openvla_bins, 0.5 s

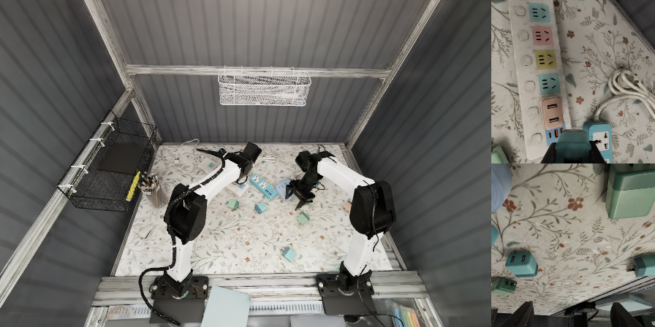R 201 168 861, -38 76 53, 52 65 -56, 63. L -40 31 916, -17 6 98, 70 -69 16, 26. Camera 887, 1 -63 -78

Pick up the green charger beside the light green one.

154 143 132 152 147 101 172 96 100 149 113 97 126 0
